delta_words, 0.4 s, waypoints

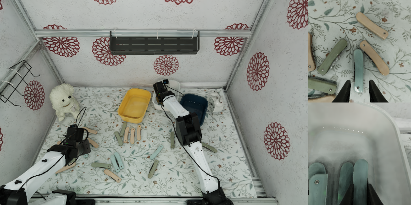R 98 856 758, 32 69 65, 95 -25 -20, 23. L -370 825 395, -17 84 51, 95 1 31, 28. Camera 893, 0 77 64, 100 0 0

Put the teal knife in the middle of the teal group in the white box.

R left 1 down 2 near 1 tipaway 0 open 14 L right 0 close 1
